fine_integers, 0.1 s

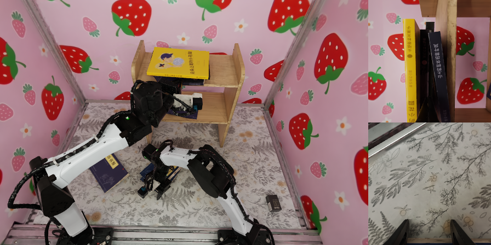R 174 65 14, -44 30 -85, 57 82 0, 57. L 407 -44 453, 91 -41 -1, -1 1 -100, 0. Camera -120 -62 872, 64 0 -77, 1 -100 1
17370,6537,1377,-7687,-24831,-2221,5738,40699,-4369,45331,-9839,15220,-14983,0

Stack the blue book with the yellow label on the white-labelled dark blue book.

17434,6458,1378,-7784,-24818,-2187,5742,40697,-4367,45353,-9839,15215,-14987,0
